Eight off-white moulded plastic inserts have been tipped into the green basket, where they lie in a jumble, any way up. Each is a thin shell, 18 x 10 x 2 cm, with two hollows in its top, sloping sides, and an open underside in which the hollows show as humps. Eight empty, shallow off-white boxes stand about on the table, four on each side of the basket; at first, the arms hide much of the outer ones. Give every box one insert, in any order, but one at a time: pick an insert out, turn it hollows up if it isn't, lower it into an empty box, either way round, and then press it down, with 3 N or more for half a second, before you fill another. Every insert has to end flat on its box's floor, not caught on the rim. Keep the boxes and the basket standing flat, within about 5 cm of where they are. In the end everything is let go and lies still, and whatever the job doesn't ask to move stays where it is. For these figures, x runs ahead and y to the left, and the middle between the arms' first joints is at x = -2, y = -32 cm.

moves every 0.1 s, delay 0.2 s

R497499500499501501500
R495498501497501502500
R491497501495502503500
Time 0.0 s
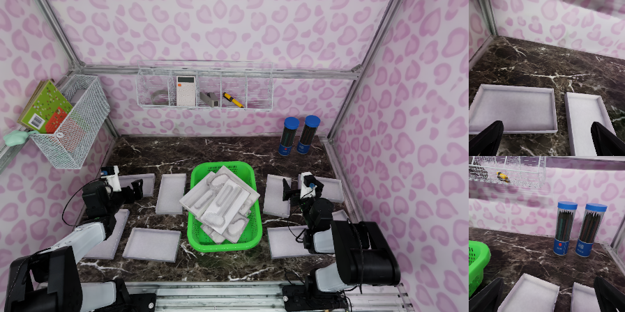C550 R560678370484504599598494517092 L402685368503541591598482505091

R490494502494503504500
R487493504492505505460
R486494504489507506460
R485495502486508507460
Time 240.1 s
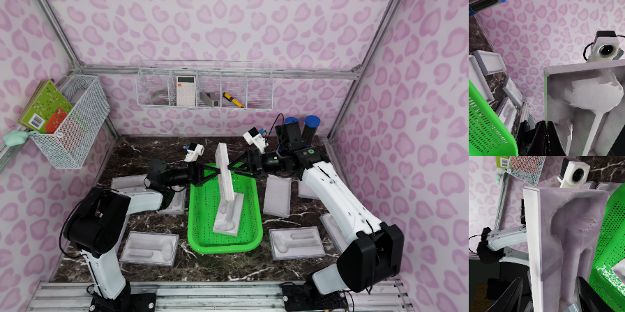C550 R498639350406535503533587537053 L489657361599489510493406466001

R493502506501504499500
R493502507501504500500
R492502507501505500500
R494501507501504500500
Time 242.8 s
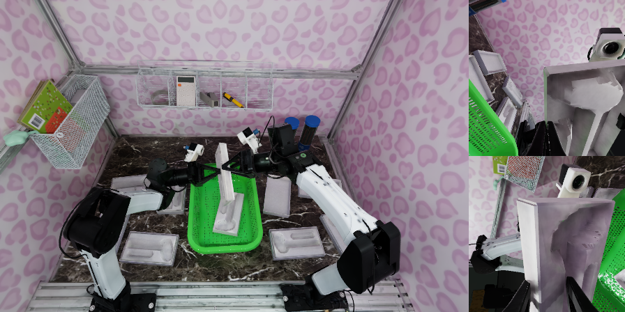C550 R494640352407535507535586536034 L489657361599489510493406466001

hold
hold
hold
hold
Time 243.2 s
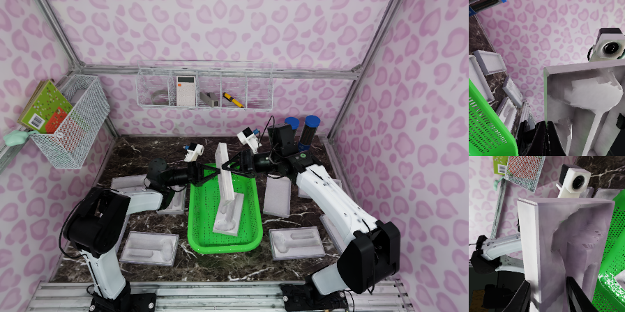C550 R494640352406535507535587536033 L489657362599489511493406466001

hold
hold
L501500500500500500514
L500499500500500500506
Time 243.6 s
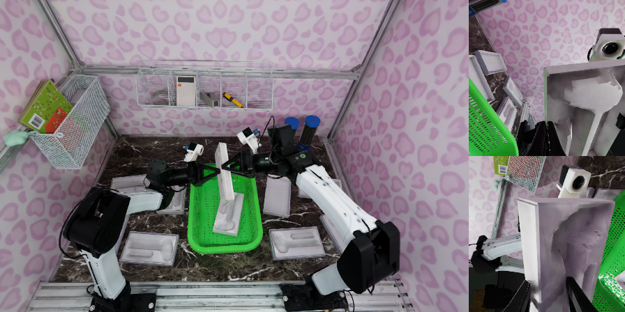C550 R494640352406534507534587536033 L489657362599489511493406466001

hold
R501500498
R501501498
R501500498
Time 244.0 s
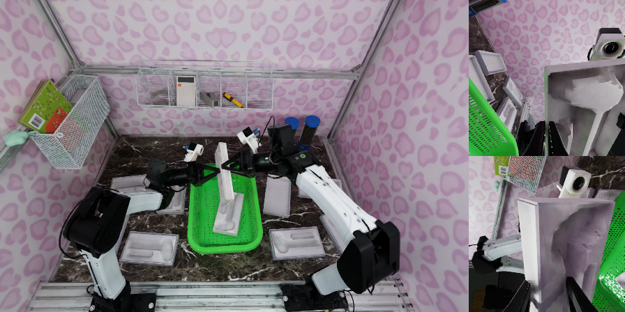C550 R494640352406534507534587536034 L489657362599489511493406466004

hold
hold
hold
hold
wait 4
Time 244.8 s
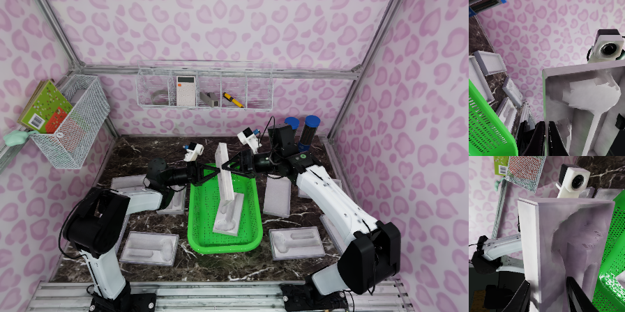C550 R494640352406534507534587535034 L489656362599489511493406466004

L500501500500500500522
L500501500500500500522
L500501500500500500512
hold
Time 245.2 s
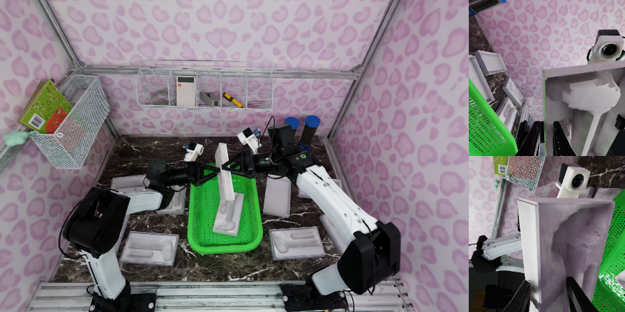C550 R494640352406534507535587536034 L489656362599489511493406466025

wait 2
R504500501 L493500498
R509500502 L485500497
R513504502502499498490 L482501495500499501500
R516508503503498496490 L481503494500499503500
R519513503505496493490 L486507492499499506500
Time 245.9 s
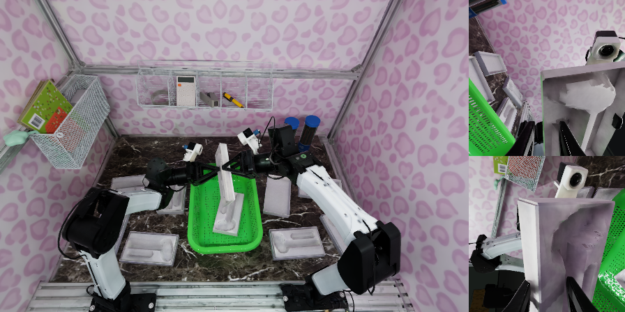C550 R496641352407535507535586536034 L486656362599489512494406465026

R521517503507495490490 L490511492499499509500
R525524505508493487490 L490517492498498511500
R530533505507492484490 L489522493497498513500
R535540506507491481490 L488526493496497514500
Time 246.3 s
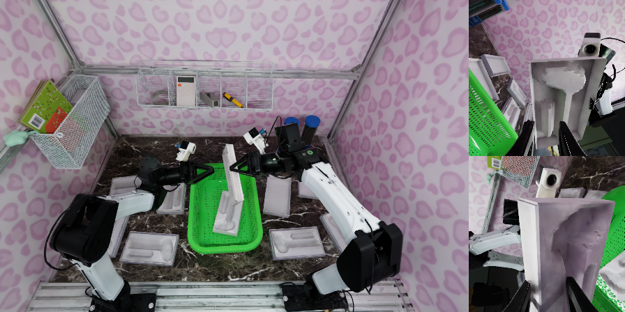C550 R502643353409541507540580544033 L483654360599493515499408462026

R540543505508490479490 L488528493495497515500
R545544505509488477490 L488528493495496516500
R549545505510486476490 L487527493496496516500
R556547506510484474490 L485525494496495517500
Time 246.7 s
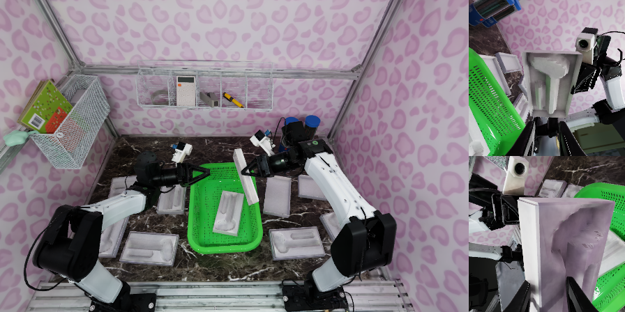C550 R513652356417556505549567555034 L480656359598506518512409462026

R561548506510482472490 L484522494497495518500
R567548506510481470490 L482519493498495519500
R570548506510479469490 L481520492498495520500
R572546507509478468490 L478521490497495523500
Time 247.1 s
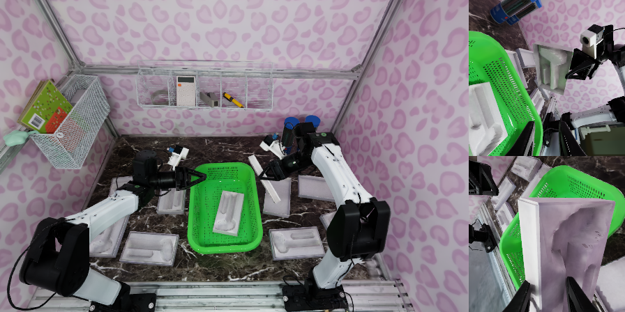C550 R530664361433574505555545570034 L476660357595521524529412463026

R574545508508478468490 L475523489497495524500
R575543510507478468490 L470522487496495528500
R577542511507478469490 L466523485496495530500
R578541514507478469490 L462522483495495533500
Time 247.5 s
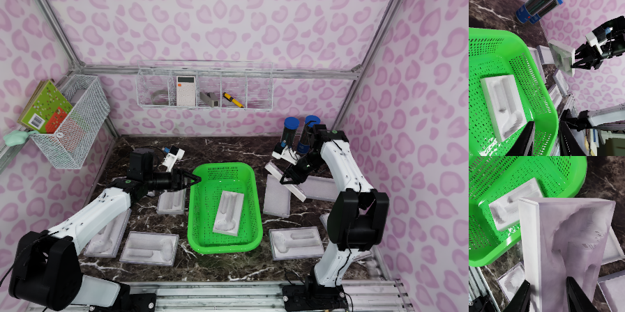C550 R551676365456590506550519584034 L470663355586541530550421464026

R579540516507478469490 L459523481495496535500
R574539515506479470490 L456523480494496537500
R570539514504480471490 L454523479494496537500
R560535512503483475490 L452521479493495537500
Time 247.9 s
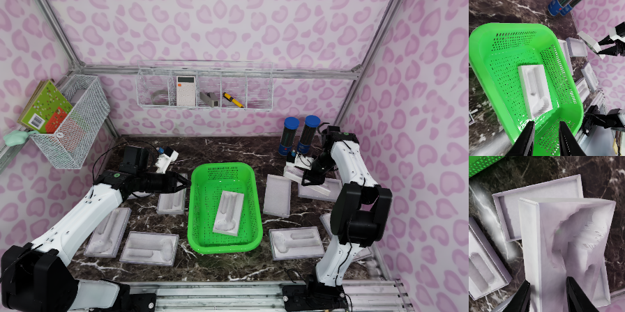C550 R574685370482598512535495594034 L460665353568565534574441467026

R553530511502486478490 L451519478493496537500
R541525508500489483490 L454515480494496535500
R533521505499492487490 L456513481494497533500
R521519501497495492490 L463511482494497529500
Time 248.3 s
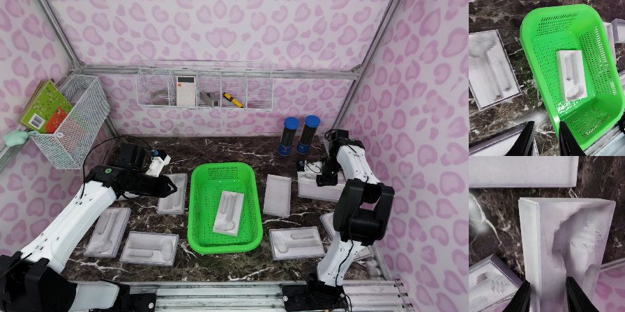C550 R589691375502598518518482597034 L446668349539585536591470472026

R513517497496498495490 L467509484494498525500
R508516495494500498490 L474508486495498520500
R506516493494501499490 L480506489495499515500
R505515492494501500490 L488505491496499510500
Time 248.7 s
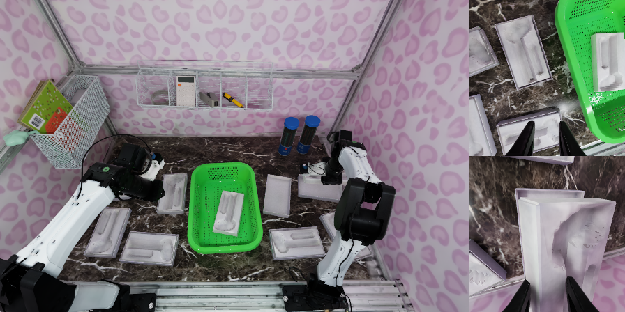C550 R593692377507597521511478597034 L437670346516592534596492475026

R504514492494502500490 L493503493497500506500
R504513493494502500490 L497504494497500503500
R502509494496501500490 L498503494497500502500
R500504495 L499503494497500501500
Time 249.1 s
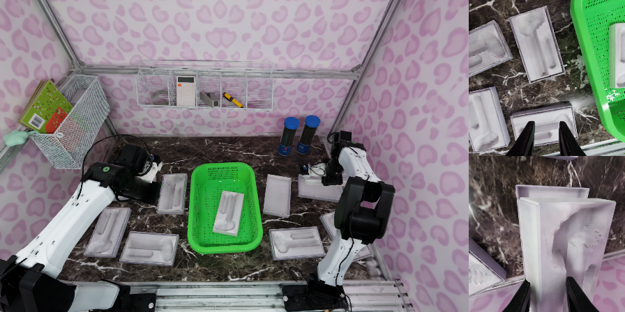C550 R594695376508598518511481598034 L434670345509594534597500475026

R499501496 L500503494497500501500
R499499498 L500503495
R499498499 L500502497
R499498499 L500502498
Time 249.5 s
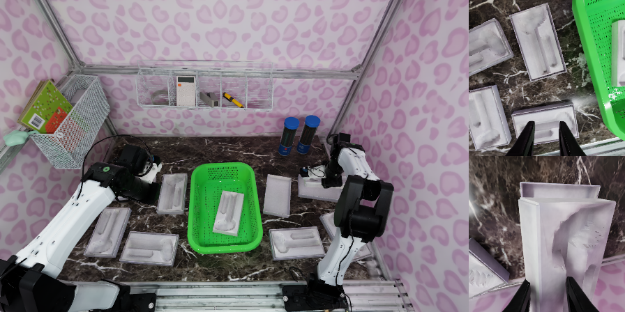C550 R594697375508598516511483598034 L434670344508594532597500475026

R500498500
R500498500
R500498500
R500498500
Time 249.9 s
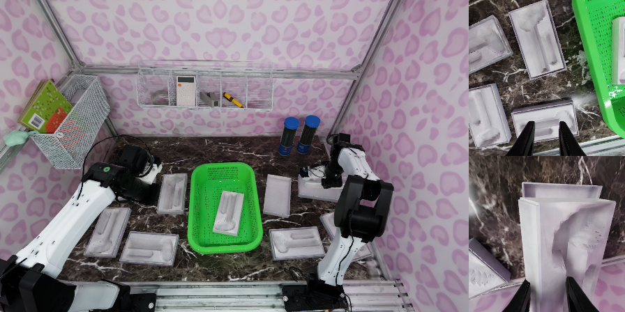C550 R594697375508599515512484598034 L434670343508595532597500475026

R500498500
hold
hold
hold
R500498501
R499498501
R500498501
R500498501
R500498501
R499498501
R500498501
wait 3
R500505501
R499509501501501500490
R499514501
R500517501502502500490
R499517505504502500490
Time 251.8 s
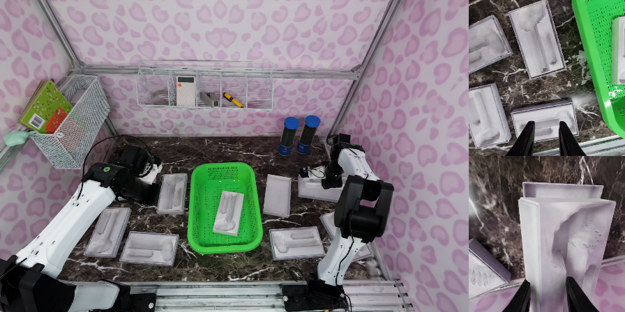C550 R594698374508599515512484598034 L434671343508595531597500475026

R498515508505501501490
R498512510506501501490
R497510511507500501490
R497508510505500501490
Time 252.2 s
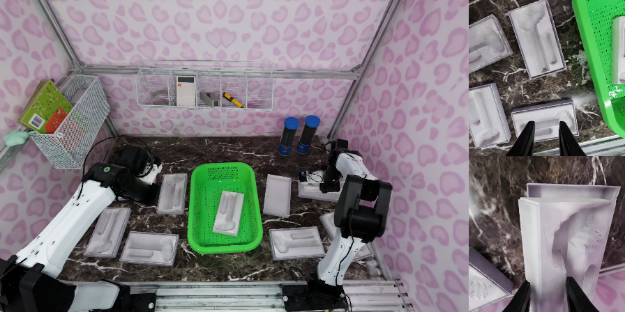C550 R594703374507598516513483598034 L434671343508595531597500475026

R496507510506500502490
R496505512506500503490
R494507511506500504490
R494506509505500503490
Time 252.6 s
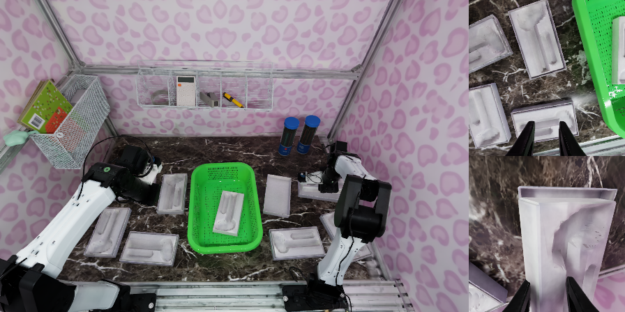C550 R593705375506598520513479597034 L434671343508595532597500475026

R496506507504500502490
R497504505503500502490
R498502505
R498502504
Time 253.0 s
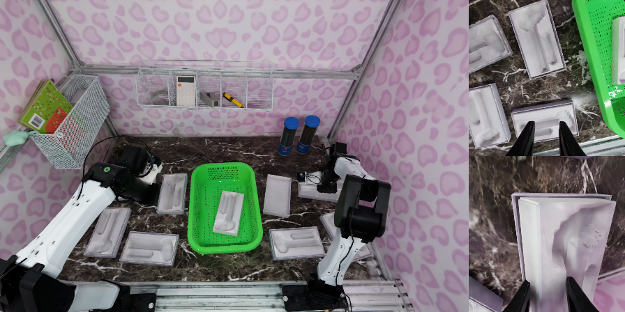C550 R593706377505597523513477596034 L434671343508595532597500475026

R498502503
R499502502
R499502502
R499501502
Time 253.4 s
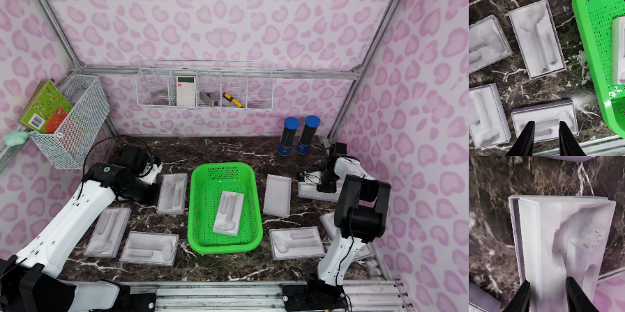C550 R592706377504597524513476596034 L434671343508595532597500475026

hold
hold
hold
hold
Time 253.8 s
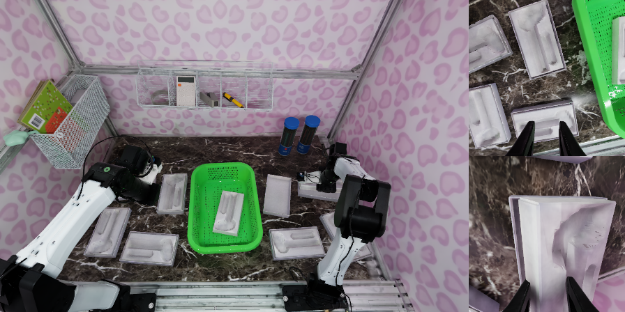C550 R592706378503597525513475596034 L434671343508595532597500475026

R499503500
R498505501501500501490
R497509501
R497511501502500501490
R498512501501500502490
R499512502
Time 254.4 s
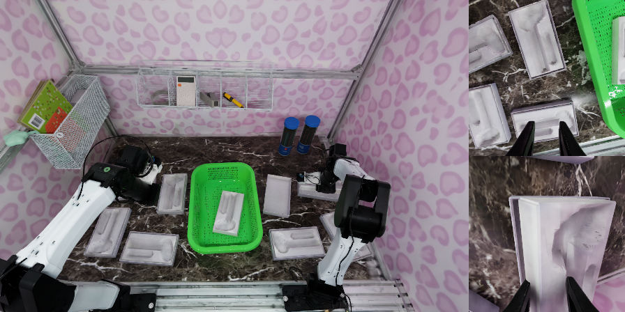C550 R592708378503597526514474596034 L434671343508595532597500475026

R500509502
R501511500499499503490
R502514499498499504490
R503516498498499505490
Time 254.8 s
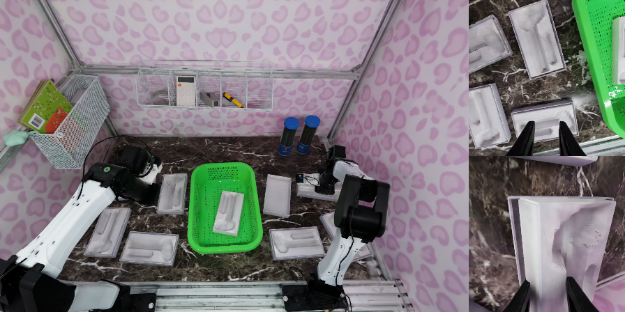C550 R591709378502596528514472595034 L434671343508595532597500475026

R503516498498499505490
R502513498498499503490
R502511498498499503490
R502508498499498502490
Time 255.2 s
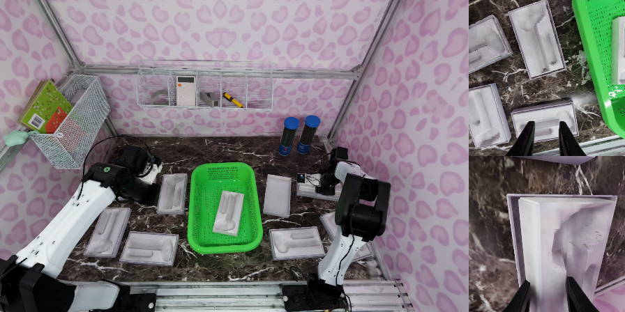C550 R592711379497596529517472595034 L434671343508595532597500475026

R502508497499498502490
R502508497
R501508498
R501507498
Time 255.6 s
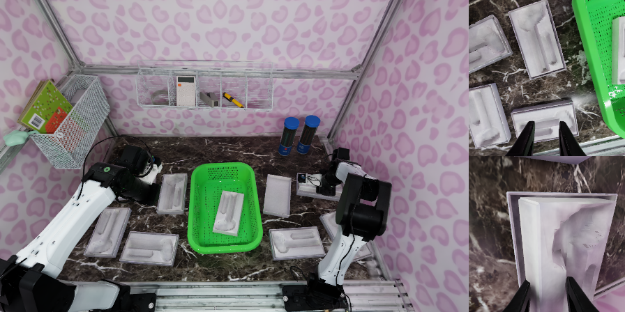C550 R592712379496595529517472594034 L434671343508595532597500475026

R501507497
R501507497
R500506497
R499506497
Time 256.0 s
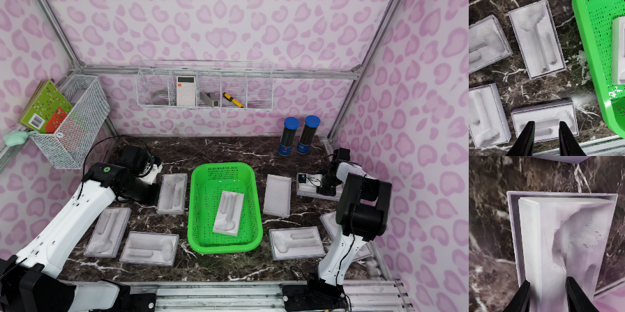C550 R593712379495595530516471594034 L434671343508595532597500475026

R499506496497500501490
R499506496497501501490
R499505496497501501490
R499505496497501501490
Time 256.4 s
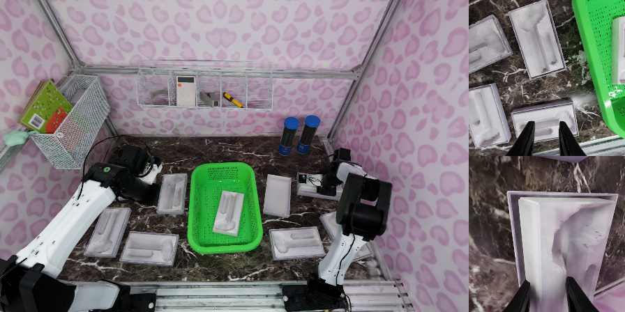C550 R593712379495595530515471594034 L434671343508595532597500475026

R500502499496501501490
R501498502495501501490
R500498500495501501527
R499498497495501501527
R499497494496501501523
R500492497
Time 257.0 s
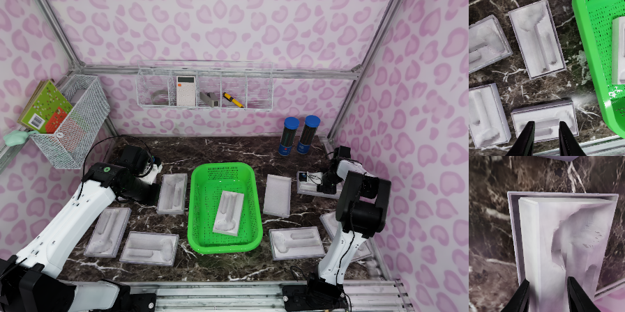C550 R593713380494596528515473595059 L434671343508595532597500475026

R501489501
R501489502
R502489503
R502489503
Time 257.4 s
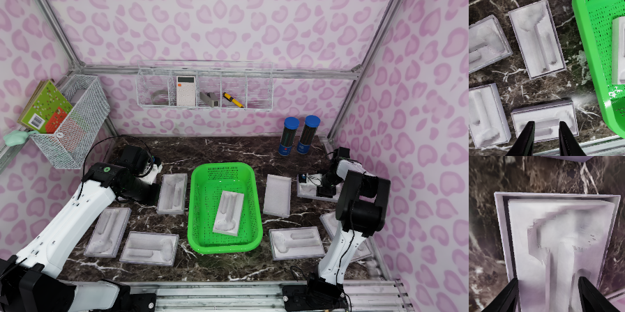C550 R593713379493597525515477596059 L434671343508595532597500475026

R502489504
R502490504
R502492503
R501494502
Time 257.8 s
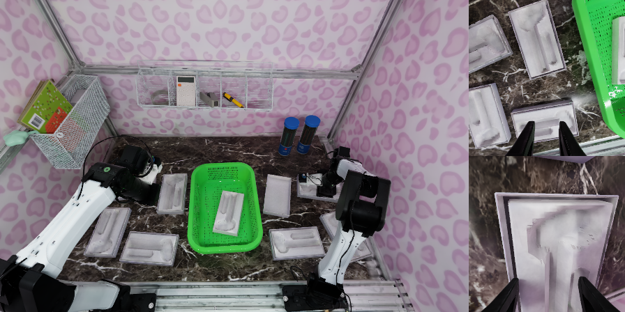C550 R593712379493597524516477596059 L434671343508595532597500475026

R501495501
R501495501
R501495501
R501495501
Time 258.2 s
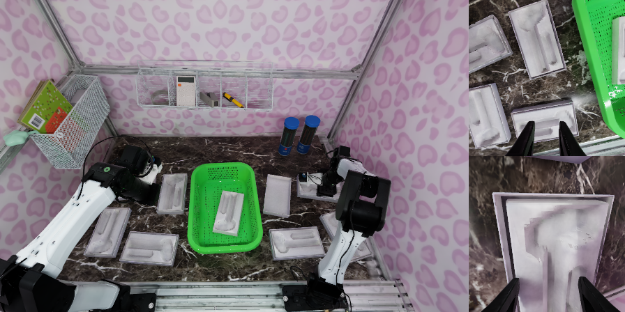C550 R593712379493597524516477596059 L434671343508595532597500475026

R501496501
R501498501
hold
hold
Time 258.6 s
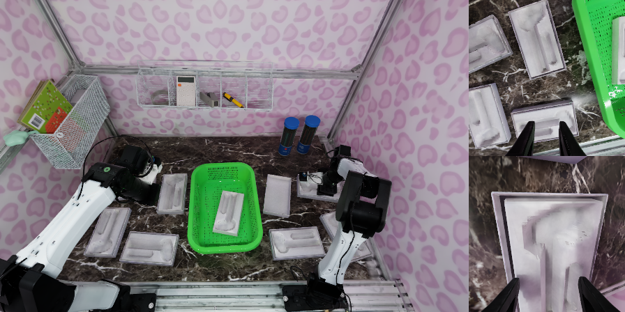C550 R593711379493596526516476596059 L434671343508595532597500475026

hold
R500500502500500500486
R500500504500500500486
R501504504500500500493
R500509502
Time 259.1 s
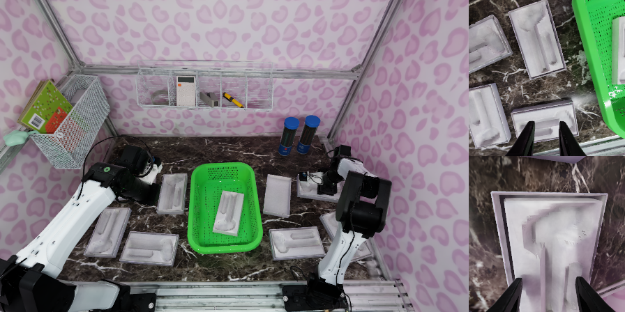C550 R593710380494596526516475596046 L434671343508595532597500475026

R499514500
R499517500
R499520499
R498523497
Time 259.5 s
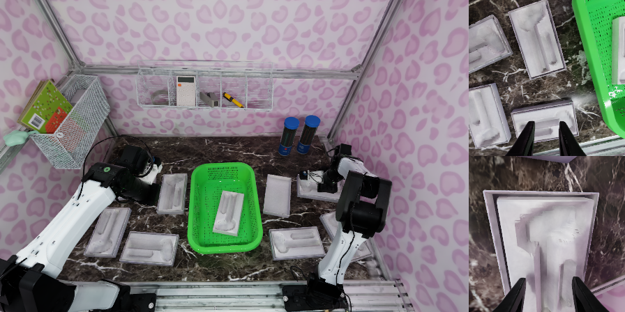C550 R594710381494596528516473595046 L434671343508595532597500475026

R497524495496500501500
R497523495496500501500
R497520495496500501500
R497518495496500501500
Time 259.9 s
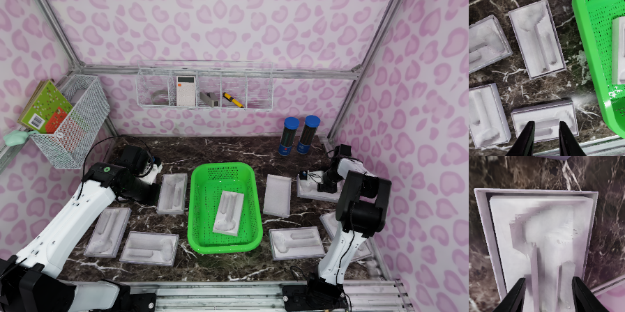C550 R594711382495596529516473595046 L434671343508595532597500475026

R497518495496500502500
R496518495496500502500
R496516495497500501500
R497515495497500501500
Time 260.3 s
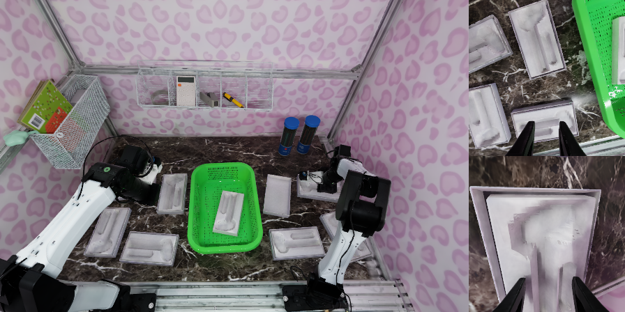C550 R594712382495596528516473595046 L434671343508595532597500475026

R497515494497500501500
R498515493496500502500
R497514493496500502500
R497514494496500502500
R497514494496500502500
R497514494497500501500
R497514494497500501500
R497514494497500501500
R497514493496500502500
R498514493496500502500
R497514493496500502500
R497514494496500501500
R496514494497500501500
R497514494497500501500
R498514494496500502500
R498514493496500502500
R498514493496500502500
R497514494497500501500
R497514495497499501500
R497514494496499502500
R497514493496500502500
R497514494496500502500
R496514495497499501500
R497514495497499501500
R497514494496500501500
R498514493496500502500
R497514493496500502500
R498514494496500501500
R497514494497499501500
R499503497
R500492500498500501500
R500482501497500501500
R499472501496500501500
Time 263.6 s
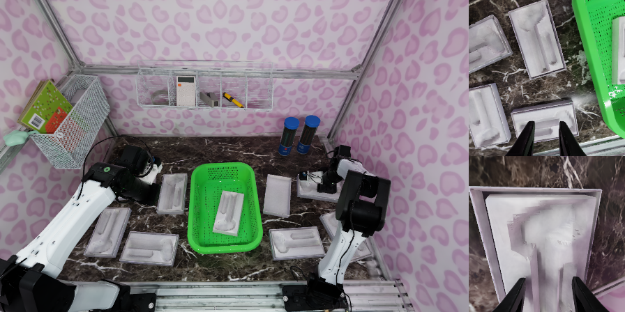C550 R594712382495596528517473595046 L434671343508595532597500475026

R486466502496505502508
R472466500494509503508
R453469497491516504500
R441466497491521504500
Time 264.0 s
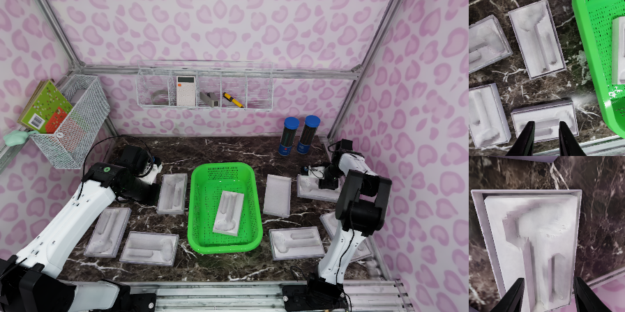C550 R592705383495597525521476595053 L434671343508595532597500475026

R438464495492526504500
R439464492492529503500
R441465489492531503500
R442465489493532502500
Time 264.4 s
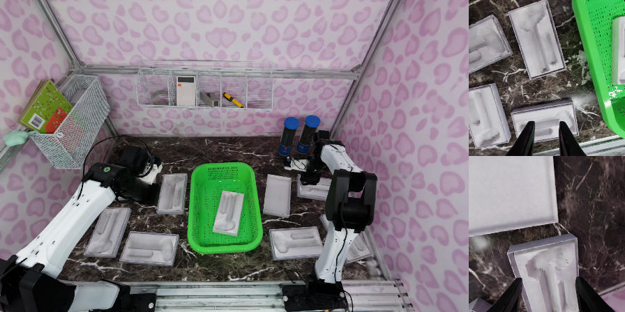C550 R571699384495599516537487592053 L434671343508595532597500475026

R442468486494532502500
R442472483494532501500
R442477480493532501500
R443479480494533501500
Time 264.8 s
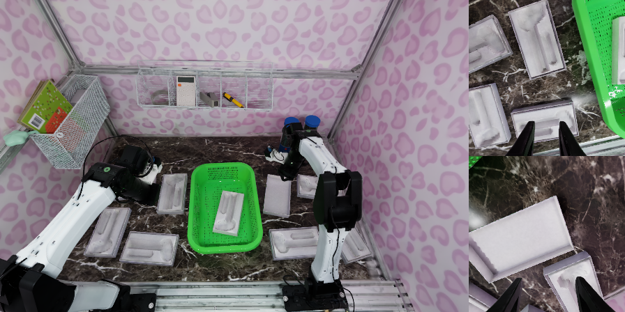C550 R550691382497599512560492580053 L434671343508595532597500475026

R444483478494533501500
R445485476495533500500
R445488475495533500500
R446489475496533500500
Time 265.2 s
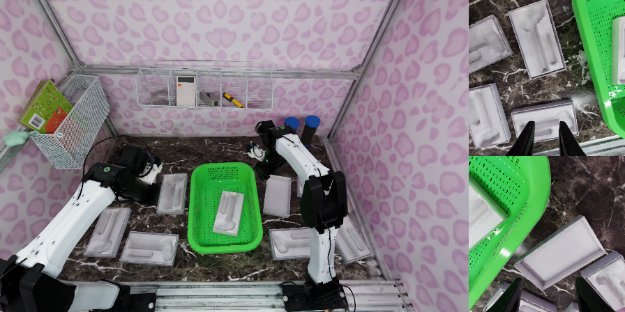C550 R529686376498600508579497562053 L434671343508595532597500475026

R447492474497533500500
R449494473498534499500
R451499473498534498500
R453504475498535498500
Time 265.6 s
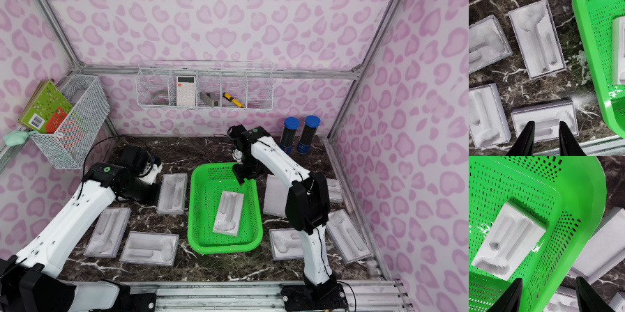C550 R509685368499600504592499538053 L434671343508595532597500475026

R461516481498535497500
R469525487498535495500
R480530494498531495500
R487531499499527495500
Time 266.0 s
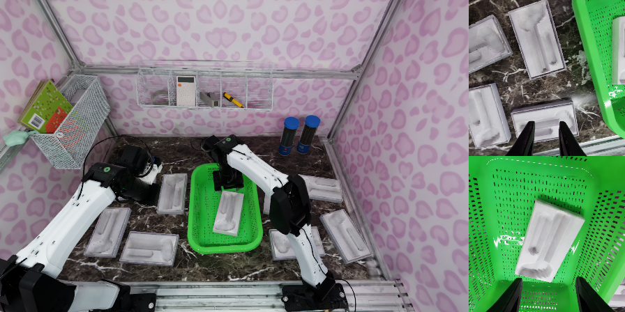C550 R494691360503600500600497509053 L434671343508595532597500475026

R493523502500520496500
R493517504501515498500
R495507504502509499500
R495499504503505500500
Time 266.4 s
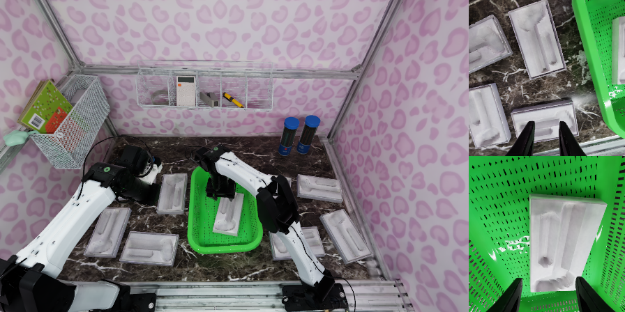C550 R491702359508599494599491486053 L434671343508595532597500475026

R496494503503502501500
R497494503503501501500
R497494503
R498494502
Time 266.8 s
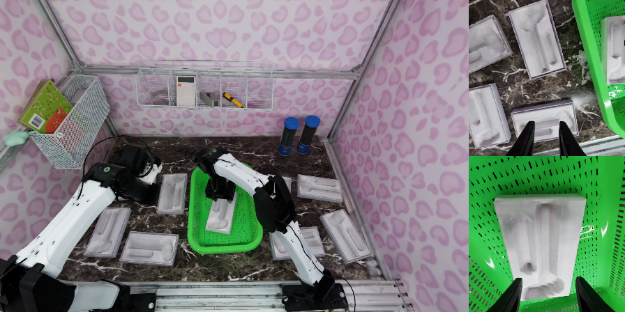C550 R491704359508599494598491482053 L434671343508595532597500475026

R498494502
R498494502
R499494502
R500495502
